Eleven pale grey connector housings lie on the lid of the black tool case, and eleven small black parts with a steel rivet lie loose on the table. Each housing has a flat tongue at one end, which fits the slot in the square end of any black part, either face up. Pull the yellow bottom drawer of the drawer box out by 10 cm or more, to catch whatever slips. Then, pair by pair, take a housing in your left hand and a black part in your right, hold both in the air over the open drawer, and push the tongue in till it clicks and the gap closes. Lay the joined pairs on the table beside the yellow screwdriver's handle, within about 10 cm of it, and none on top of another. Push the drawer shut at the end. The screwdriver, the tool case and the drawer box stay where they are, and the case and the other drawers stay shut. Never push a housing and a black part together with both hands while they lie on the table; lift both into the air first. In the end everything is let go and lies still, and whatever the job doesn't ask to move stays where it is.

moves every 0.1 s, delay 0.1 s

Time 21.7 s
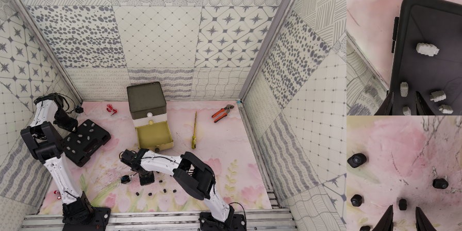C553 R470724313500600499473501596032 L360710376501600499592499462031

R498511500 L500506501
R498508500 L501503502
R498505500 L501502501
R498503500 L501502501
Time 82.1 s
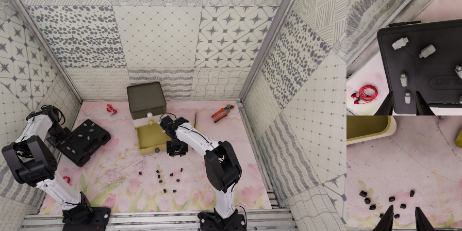C553 R507707335503600494600497509031 L363704350488599498563509577032

R471506439505484505500
R470512442505483505500
R471517445504484505500
R476521457504487505500
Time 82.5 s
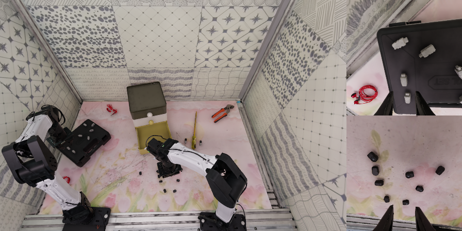C553 R498711313504600496595497530031 L363704350488599498563509577032

R481523467503491505500
R488518484503496506500
R491515494503499505500
R495509500503501504500
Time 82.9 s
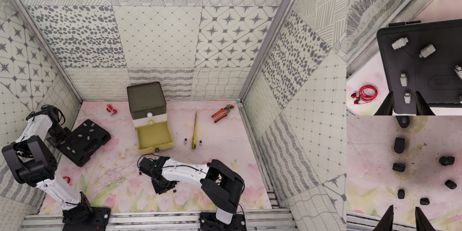C553 R493719301503600497591498542031 L363704350489599498563509577032

R496505501502501503500
R499503500
R501502500
R502502499
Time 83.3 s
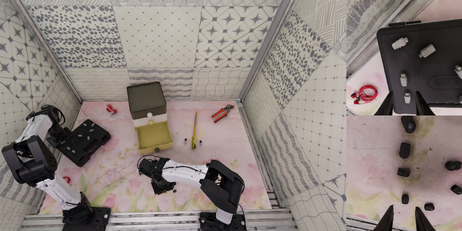C553 R491720302501600499591500541031 L363704350489599498563509577032

R503502499
R502502499
hold
hold
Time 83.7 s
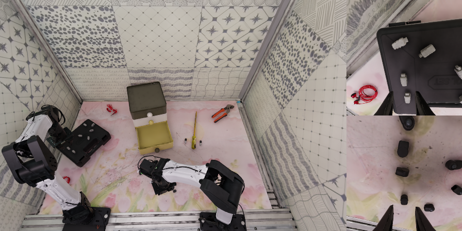C553 R492721301501600498591500541031 L363704350489599498563509577032

hold
hold
hold
R501503500 L499504500
R501507500 L499508500
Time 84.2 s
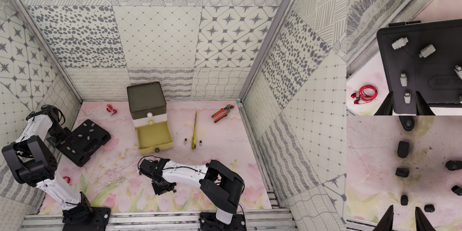C553 R492721301501600499591500541031 L363704350489599498563509577032

R500506500 L499508500
R499507501 L499511499
R498508501 L499513498
R500510500 L500515497
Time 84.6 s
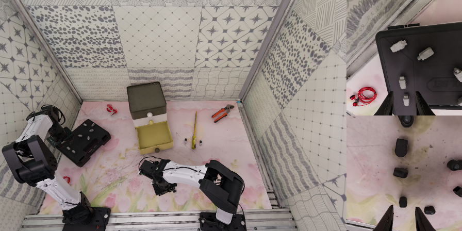C553 R492723301500600499591500541031 L362705351488599499563508578031

R500509500 L500514496
R500510500 L500514495
R499512500 L499514496
R500511500 L499513496
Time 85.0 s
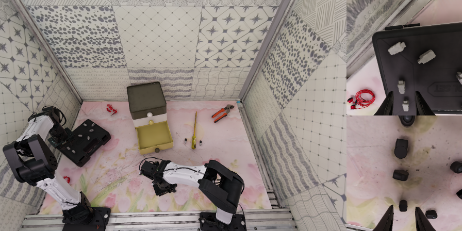C553 R493724301500600499591500541031 L362707351488599499563508577031

R500508500 L499511496
R500505500 L500508495
R500504500 L500507494
R500504500 L500507494
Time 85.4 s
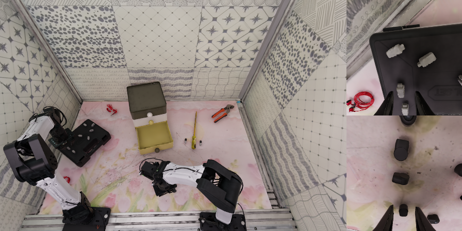C553 R492726301500600499591501541031 L362708352488599500563508577031

R501504500 L500505495
R501503500 L500502498
hold
hold
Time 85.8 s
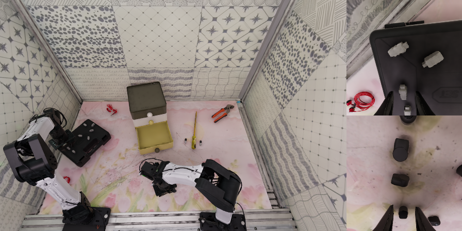C553 R493727301501600499591500541031 L362710350488599498563509577031

hold
hold
hold
R499500500500500500488 L500501500500500500485
R499501500500500500488 L500502500500500500485
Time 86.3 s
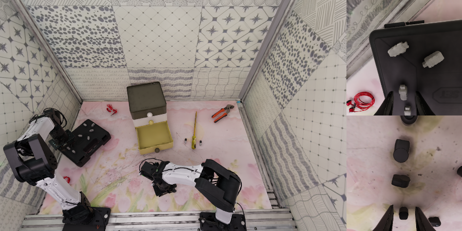C553 R492727301500600499591500541029 L362710350489599498563509577028

R499501501500500500487 L500503500501500500486
R499501501500500501493 L500503500501500500494
R499501501500500501492 L500502500501500500493
R500501500500500500495
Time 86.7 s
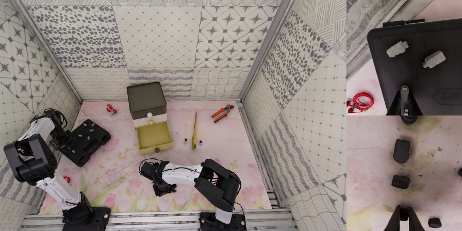C553 R492727301500600499591500541013 L362711350489599499563508577011

hold
hold
hold
R500495500500500500489 L500494500500500500490
R500490501500500500489 L500487500500500500490
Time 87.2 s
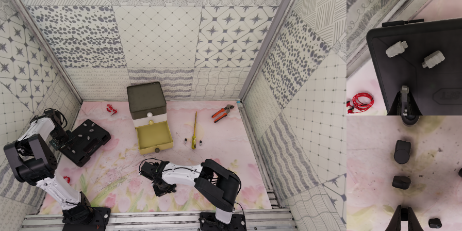C553 R492727301500600499591500541011 L362711350489599499563508577010

R499480504499502503490 L510476501503503499491
R498469508499503507490 L518465504506506499491
R493458515499506518490 L536458511517511496491
R490449521499508529490 L551454516526516494491
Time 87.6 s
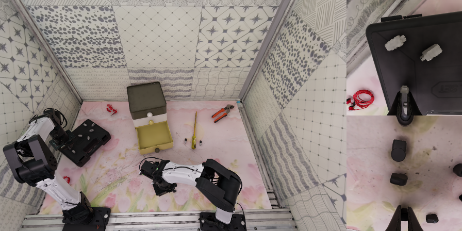C553 R493724302499600498592502539011 L365708350491600500565506576009

R482446529502507540490 L562459521535521491491
R477449533505504548490 L564466528542524490491
R474452537511499550490 L564472531545526489491
R471450541516496551490 L564471534546529490491
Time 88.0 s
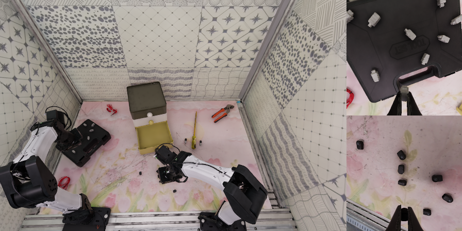C553 R492711312466594503591532527011 L383699352501595530577480560009

R471445544523492550490 L565468535548532491491
R471441546529490549490 L566464535550534492491
R473437545535487547490 L567462532551536493491
R476434545541485545490 L568459531553537494491
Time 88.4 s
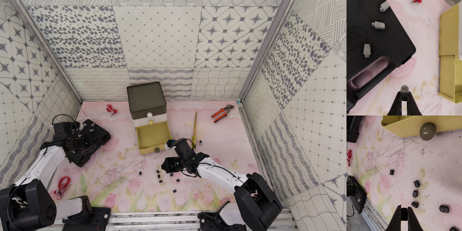C553 R489704324432571516572562533011 L403698355524577559586455524009

R479434543545482541490 L568455529555539495491
R482437540547481537490 L569451525557541495491
R484445535547479532490 L569451521557542496491
R486449531548477528490 L570454515556544496491
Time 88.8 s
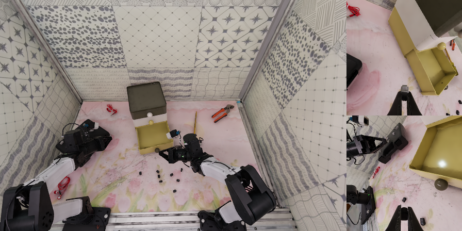C553 R485695339411537525545567559011 L423696360553547570581448473009

R487453531549476524490 L570463510551544496491
R487452533550476521490 L568468506548543496491
R486449536551478519490 L567472505544541496491
R487452535549479516490 L565471508542539495491
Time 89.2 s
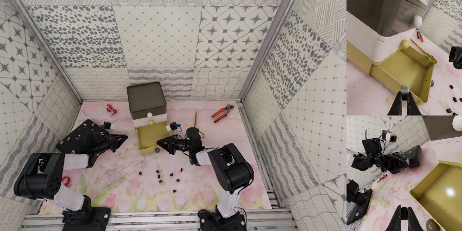C553 R482691352402511517520550584011 L443698362582523553557459429009

R485458529544480513490 L561464509541536494491
R484464523539481510490 L558464506538533494491
R484474513530484507490 L548466501531526495491
R483482506523487505490 L540470499524521496491
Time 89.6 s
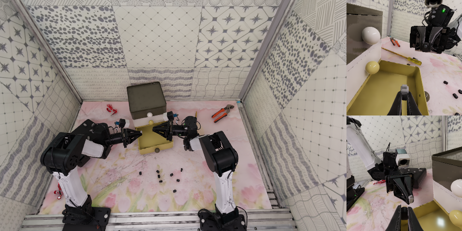C553 R476682365400495501500518598011 L462695366596507526527482405009

R488490499515491503490 L527477498516514497491
R489494496510493502490 L519482499511510497491
R492495494507494501490 L511488500508506498491
R495494495507496501490 L507490500506504498491
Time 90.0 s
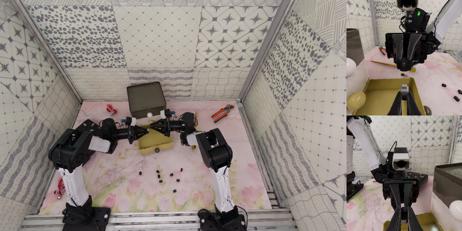C553 R472680367400493493493507599011 L470690365599502514514493401009

R498493496506497501490 L506490500506503499491
R498494496505498501490 L505490501506503499491
R498494497505498501490 L505490501505503499491
R498494497505498501490 L505490501505503499491
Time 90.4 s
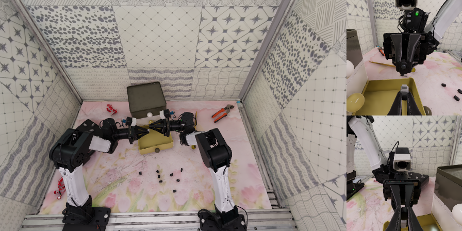C553 R472680367401493492491505599011 L470690365599501513513495401009

R498494497504498501490 L505492501504502499491
R498494498503498501490 L503495499503501499491
R499496498 L501497499
R500497499
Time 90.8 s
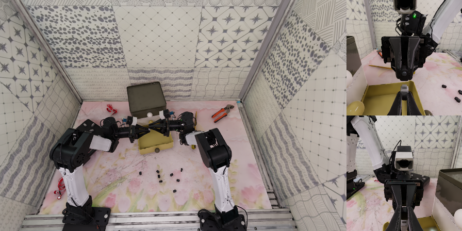C553 R471679366401493490490502599011 L472688365599500511511498401009

hold
hold
hold
hold
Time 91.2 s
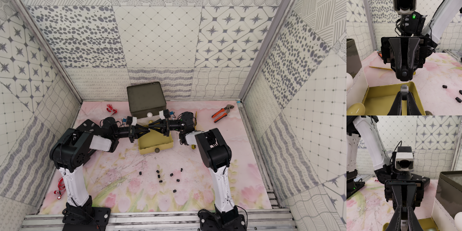C553 R471678366401493489489500599011 L472687365599500511511500401009

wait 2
R500502500 L500500500
R500503500 L500498499
R500505500 L500497499
R500507500 L501495499
R499516499496500498490 L501487500503500500492
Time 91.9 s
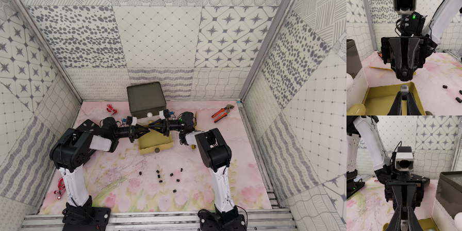C553 R471678366401492489489500599011 L472687365599500511511500401009

R499525498492499496490 L501480500507500499492
R499534495488498494490 L501470501512500497492
R499542493484497493490 L502461501516500496492
R501549491481496491490 L501452500521500495492
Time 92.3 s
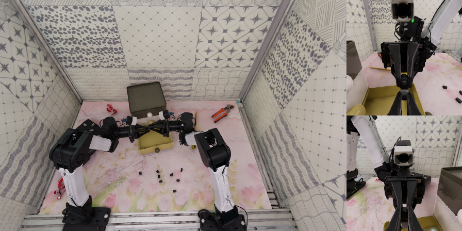C553 R471681366401493489488503599011 L472687365599499510510500401009

R501559488476495490490 L501443500526500493492
R502570485472494488490 L501432498531500492492
R502581481467493486490 L501422497536500490492
R501559487476495489490 L501441499527500493492
R501538494485498493490 L501461501517500496492
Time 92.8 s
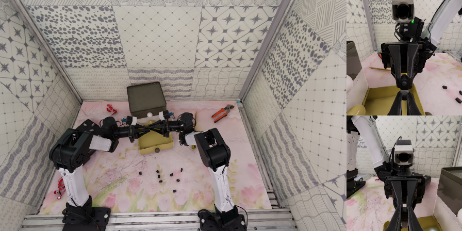C553 R471681366401493489488502599011 L472687365599499510510500401009

R501516497494500497490 L501480501508500498492
R501495501502502501490 L500499500498500501492
R501496501
R501498500 L500498500
R501498500 L500497500
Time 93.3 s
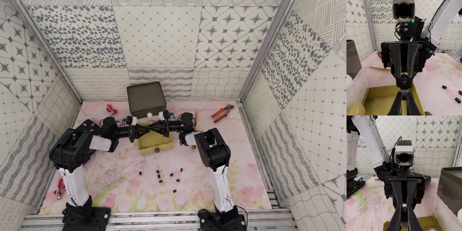C553 R471681366401493489488502599011 L472687365599500510510499401009

R501498500 L500497500
R501498500 L500496500
R501498500 L500496500
R501498500 L500496500
R501498500 L500495500
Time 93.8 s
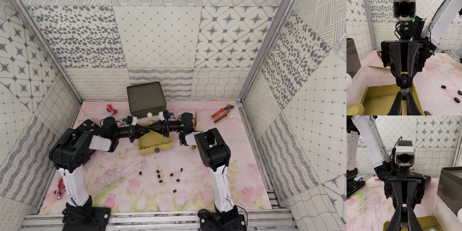C553 R471681365401493489489502599011 L472687365599500510510498401009

R501497500 L500495501
R501496501 L500496501
R501496501 L500496501
R501496501 L500496501
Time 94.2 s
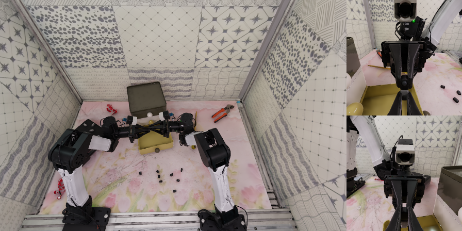C553 R471681365401493489489502599011 L472687365599501510510497401009

R501496501 L500496501
R500497500 L500497501
L500498500
hold
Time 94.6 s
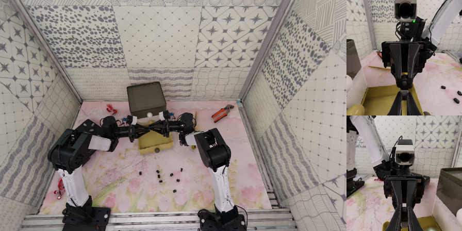C553 R471680366401493490490501599011 L472686365599501510510498401009

hold
hold
hold
hold
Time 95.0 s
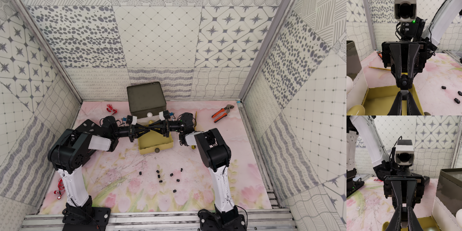C553 R471680366401493490490501599011 L472686365599500510510499401009

hold
L500501500500500500524
L500501500500499500524
L500501500500500500518
hold
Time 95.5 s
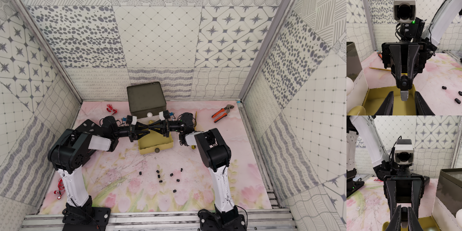C553 R471680366401493490490501599011 L472686365599500510510500401031

L500502499
L500502500
R504499500 L494503499498498500500
R507498501500501500490 L489503499498497500500
R518496501497505500490 L473505499495491501500
R528494501494509499490 L459505500492485501500
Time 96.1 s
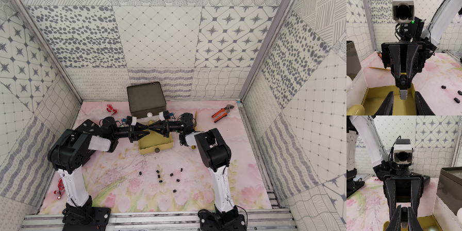C553 R472681365401493490490502599011 L471687364599500511511499401031

R540497506485519497490 L443508504480474502500
R546501510477526495490 L436514508469467502500
R548515510465532491490 L432524508454460503500
R548528509457535487490 L429535507444456503500
